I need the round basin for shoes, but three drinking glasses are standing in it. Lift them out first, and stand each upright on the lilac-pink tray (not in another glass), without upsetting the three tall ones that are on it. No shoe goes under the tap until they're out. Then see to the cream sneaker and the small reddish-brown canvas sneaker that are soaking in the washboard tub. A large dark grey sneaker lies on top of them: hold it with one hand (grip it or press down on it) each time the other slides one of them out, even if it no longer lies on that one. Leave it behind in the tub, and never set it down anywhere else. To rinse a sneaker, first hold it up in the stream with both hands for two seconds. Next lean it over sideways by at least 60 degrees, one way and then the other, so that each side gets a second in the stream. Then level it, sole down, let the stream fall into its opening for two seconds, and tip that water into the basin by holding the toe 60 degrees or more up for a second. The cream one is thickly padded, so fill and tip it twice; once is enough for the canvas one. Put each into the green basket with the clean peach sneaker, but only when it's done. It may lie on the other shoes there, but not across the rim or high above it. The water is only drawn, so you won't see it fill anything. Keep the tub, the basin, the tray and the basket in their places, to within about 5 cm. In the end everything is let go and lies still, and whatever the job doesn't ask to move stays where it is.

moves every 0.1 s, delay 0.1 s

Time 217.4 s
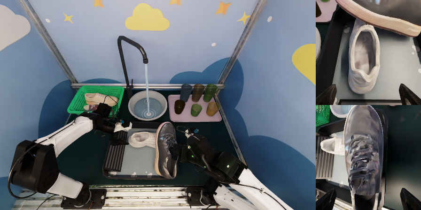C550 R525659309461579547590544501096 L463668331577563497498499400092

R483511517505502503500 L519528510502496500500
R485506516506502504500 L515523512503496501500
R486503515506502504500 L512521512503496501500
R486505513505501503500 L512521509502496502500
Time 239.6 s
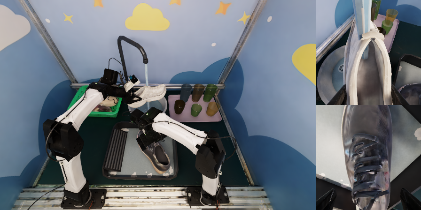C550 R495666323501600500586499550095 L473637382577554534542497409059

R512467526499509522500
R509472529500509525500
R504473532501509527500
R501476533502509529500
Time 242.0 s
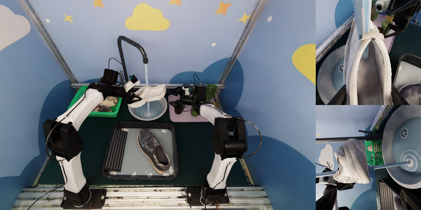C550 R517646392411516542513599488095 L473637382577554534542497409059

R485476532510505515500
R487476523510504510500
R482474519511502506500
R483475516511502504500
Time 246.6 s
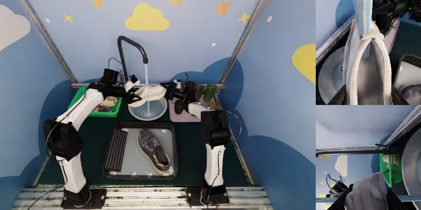C550 R505641406412501547499600495054 L473637383577553534542498409059

R500497500
R500496500
R500497500
R500497500
R500497500
R500497500
R500497500
R500497500
R500497500
R500497500
R500497499
R500497500
R500497500
R500497499
R500497500
R500497500
R500497500
R500497500
R500497500
R500497500
R500497500
R500498500
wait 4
R500499500501500500540
R500499500501500500540
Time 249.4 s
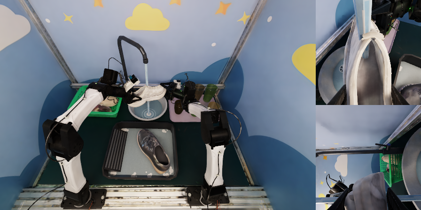C550 R505641405412501547499600496070 L473637382577554534542497409059

R500500500501500500526
R500508501 L501496505504500499490
R500509502 L501496505504500499490
R500510502 L501496505504500499490
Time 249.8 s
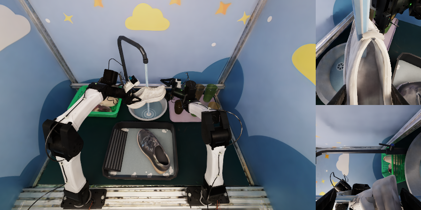C550 R505638405412499547498600498095 L472638381577555532542495409059

R500510502 L501496505503500499490
R500509501 L501496505503500499490
R508508496 L501496504503500499490
R517507492 L501496504503500499490
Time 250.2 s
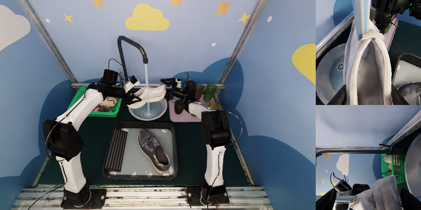C550 R505638405412499547498600499096 L472638382577554533542495409059

R527505483 L501497503
R537501475 L500498502
R542493471
R530491477
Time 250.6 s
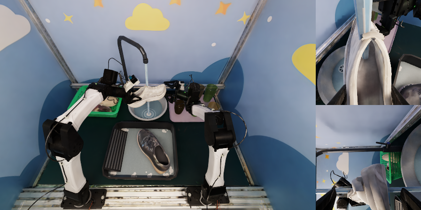C550 R512640401412500548498600496096 L473637383578553534542497409059

R526491475 L500501499502499501490
R525495472 L500501499503499502490
R527498467497498499500 L499500499505498503490
R525498474 L499494499506498503490
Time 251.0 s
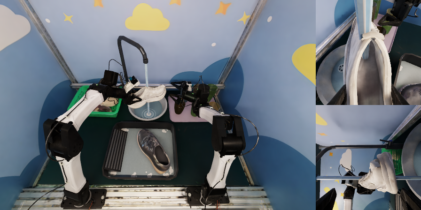C550 R522634393412499548498600498096 L472640382577554534542496409059

R521498476 L500490498514496505490
R516502478496498499500 L500488497519495508490
R512508482495498500500 L500487498519496507490
R509510488495499500500 L501485502522495509490
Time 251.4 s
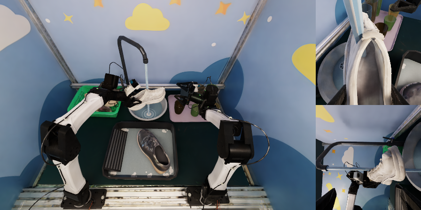C550 R527629387412498547498600501096 L473642379574555539544505410059

R505512493495499500500 L500485506526493510490
R503512495495499500500 L498489505528491513490
R503511496495500500500 L499488505530490514490
R504511496495500500500 L499485508532490515490
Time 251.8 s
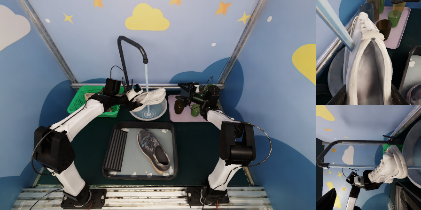C550 R528630386411498546498600501096 L474643377567554550544526414059

R504511497495500500500 L497481511533489515490
R503509497496500500500 L496479513534488515490
R502506498 L494478514534488515490
R501503498 L494477514534487515490
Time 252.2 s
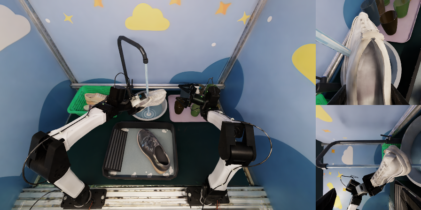C550 R528632385411500546498600497096 L476646375559552562541548422059

L494475514534487515490
L493473514534486515490
L493471513534486515490
L492469513534486515490
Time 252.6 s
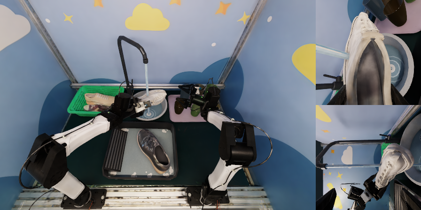C550 R529632385411500546498600497096 L478649374549546574532570436059

L492468513534486514490
L490466513531486511490
L489466513527486508490
L488467513521487503490
